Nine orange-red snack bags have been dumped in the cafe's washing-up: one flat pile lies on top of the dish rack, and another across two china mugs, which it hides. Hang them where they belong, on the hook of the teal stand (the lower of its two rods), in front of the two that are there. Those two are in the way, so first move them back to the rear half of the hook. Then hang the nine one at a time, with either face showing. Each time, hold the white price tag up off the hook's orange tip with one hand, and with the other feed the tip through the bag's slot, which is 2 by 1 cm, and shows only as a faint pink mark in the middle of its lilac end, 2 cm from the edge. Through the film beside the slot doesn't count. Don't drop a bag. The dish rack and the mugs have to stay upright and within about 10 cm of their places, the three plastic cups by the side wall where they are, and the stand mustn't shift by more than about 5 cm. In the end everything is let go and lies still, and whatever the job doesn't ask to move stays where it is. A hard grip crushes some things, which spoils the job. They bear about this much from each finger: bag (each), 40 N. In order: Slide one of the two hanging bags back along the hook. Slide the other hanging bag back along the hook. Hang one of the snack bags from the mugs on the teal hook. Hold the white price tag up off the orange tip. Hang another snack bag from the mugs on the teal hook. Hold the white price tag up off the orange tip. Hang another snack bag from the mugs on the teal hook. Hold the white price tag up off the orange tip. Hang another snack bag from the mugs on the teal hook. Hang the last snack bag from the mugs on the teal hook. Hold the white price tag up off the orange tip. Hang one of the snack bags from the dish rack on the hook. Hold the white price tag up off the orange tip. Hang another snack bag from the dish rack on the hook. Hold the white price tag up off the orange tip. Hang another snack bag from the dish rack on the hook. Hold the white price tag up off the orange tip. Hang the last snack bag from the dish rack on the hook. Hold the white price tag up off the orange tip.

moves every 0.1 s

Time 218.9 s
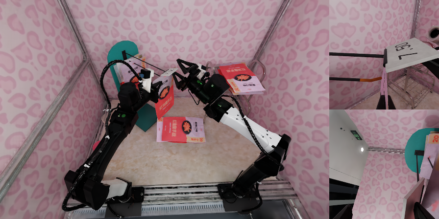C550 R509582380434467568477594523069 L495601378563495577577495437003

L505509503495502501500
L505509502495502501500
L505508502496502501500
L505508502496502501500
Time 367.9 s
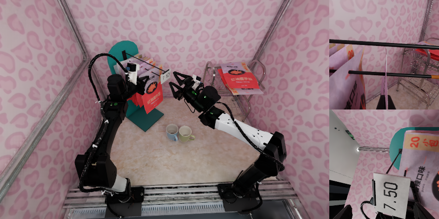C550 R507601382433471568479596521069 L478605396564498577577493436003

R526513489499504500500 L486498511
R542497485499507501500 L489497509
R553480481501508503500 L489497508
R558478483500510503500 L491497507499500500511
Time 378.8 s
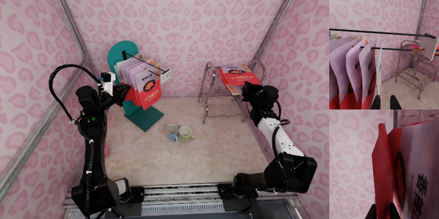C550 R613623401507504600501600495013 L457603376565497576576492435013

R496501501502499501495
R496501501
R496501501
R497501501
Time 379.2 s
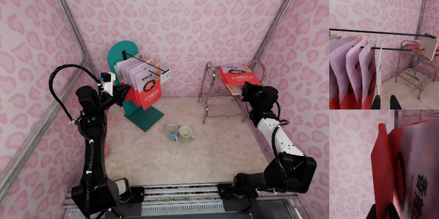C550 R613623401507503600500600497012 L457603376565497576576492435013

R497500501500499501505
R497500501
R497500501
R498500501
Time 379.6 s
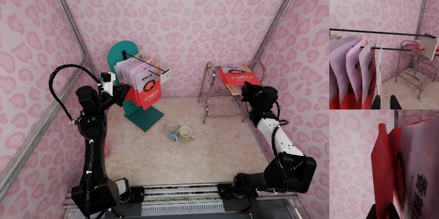C550 R613623401507503600500600497012 L457603376565497576576492435013

R498500500
R498500500
R498500500
R498500500
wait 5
R498490499506499499500 L507502494497500497500
R498479497513499499500 L513504487494499493500
R499469495519499499500 L519505481491500490500
R500458493524500498500 L522503479490499489500
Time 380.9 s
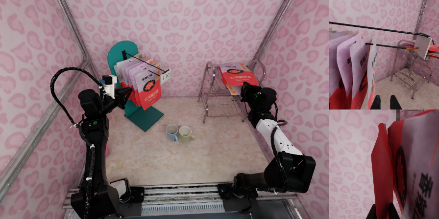C550 R611624401504499600499600501012 L461605371565498576575485436013

R505448481525502498500 L521502481489499488500
R509439469526503497500 L520506484487498487500
R511443469523504497500 L512507492489498490500
R502441459520501497500 L510508493490497491500
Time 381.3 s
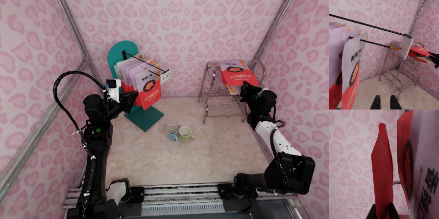C550 R610621399501492600498600508012 L467605365565498576572472437013

R495440451519499498500 L509507494491497491500
R491442448518497498500 L512507491491498492500
R482446449516494498500 L512504490492498492500
R476454455514492498500 L511503491492498492500
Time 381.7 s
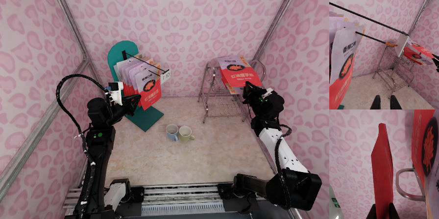C550 R604613388493485599497599515012 L471606362564499576570462440013

R471464460512491499500 L511505491492498492500
R477471469510493500500 L508505495493498494500
R477473469509493500500 L508505494493498494500
R477473467509493500500 L509504493493498493500
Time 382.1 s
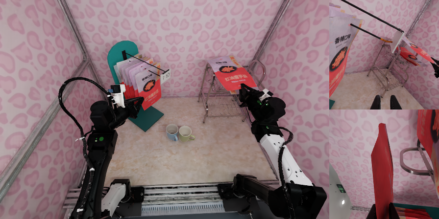C550 R593611381479484597494599515012 L474608359564500577568454443013

R473472462510491500500 L511505491492498492500
R481470466511494500500 L508503493494498494500
R481471466510493500500 L507503494494497494500
R480475465509493500500 L508504494494497494500
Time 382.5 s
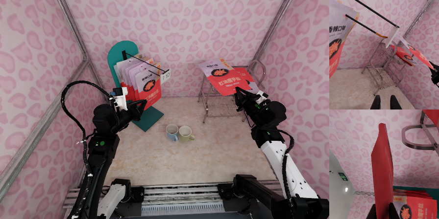C550 R583610373467484593492599514012 L477608355564500577565447446013

R476480462508492500500 L511505492493498493500
R483480468508495500500 L508503494494498494500
R485482468508494499500 L507502495494497494530
R485485468507494499500 L508503494494497493530
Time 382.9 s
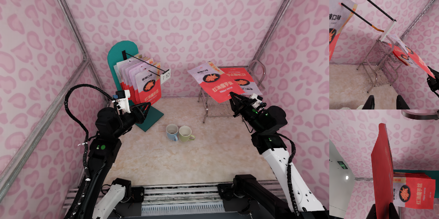C550 R575611366455485588491599512012 L480609353564501577562441449027

R481490464506492499500 L511504492493498493517
R486487469507495499500 L507503494495497494500
R487488469507495499500 L506502495495497494500
R487490469507495499500 L507503495494497494500
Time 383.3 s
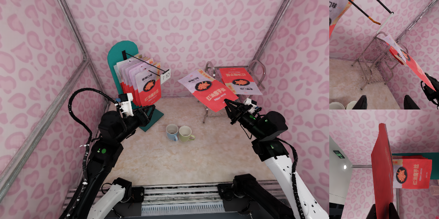C550 R565614356442489581490599506012 L484611349564502577558434453044

R484495466506493498500 L510503492493497493500
R490492473507496498500 L507502494495497494500
R491491474507497498500 L506502495495496494500
R491491476507497499500 L504502496495496494500
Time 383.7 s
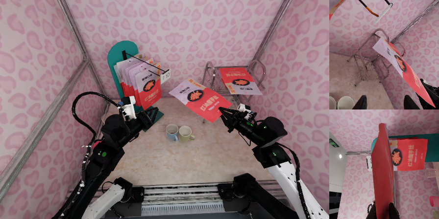C550 R557617346431493572492600502012 L487612346564502577554428457044

R491492476507497499500 L507502495495497494500
R495491480507499500500 L505501496495497495500
R500489486508502500500 L504501498496497496500
R505486494508505501500 L502500500498497497500
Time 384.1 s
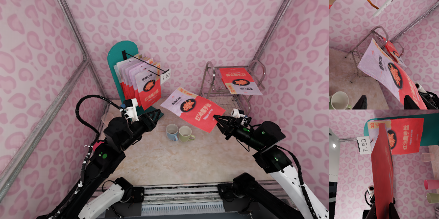C550 R551621338423497564494600498012 L490613344564503577552424461044

R507484496509506501500 L500498501499498498500
R508482497509507502500 L500498501
R507482496510506502500 L500498501
R508481496510506502500 L500497501
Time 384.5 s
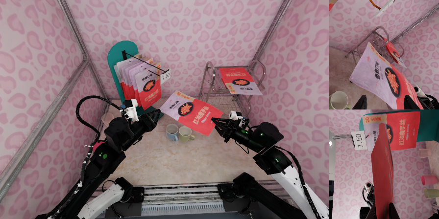C550 R548623336421499562496600496012 L490613344563504578551423462044

R508481497510506503500 L500497500
R508480497510506503500 L501497500
R508480497510506503500 L501497500
R510478499510507503500 L501497500
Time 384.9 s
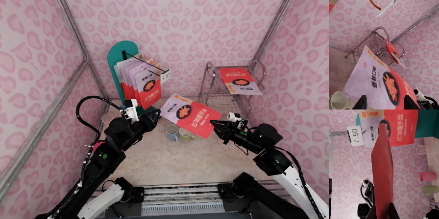C550 R547624334420501560497600495012 L490613344562504578551423463044

R512477502511508504500 L500497500
R513476503511508504500 L500497499
R513476503511508504500 L500497499
R513475503511508504500 L500497500
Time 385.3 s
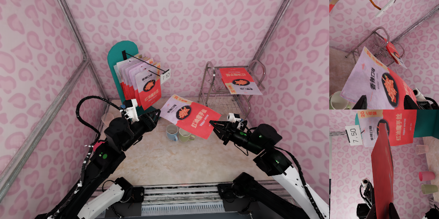C550 R547624334420501560497600494012 L490613344562504578551423463044

R513475503512508504500 L500497500
R512476502511507504500 L500497500
R509478502509505504500 L500497499
R505482501507503504500 L500497499
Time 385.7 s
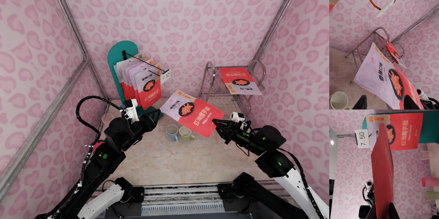C550 R549622334423497563496600500012 L490613344562504578551423463044

R503486501505501503500 L500497500
R502490500504501502500
R501494499
R499498499 L500498499
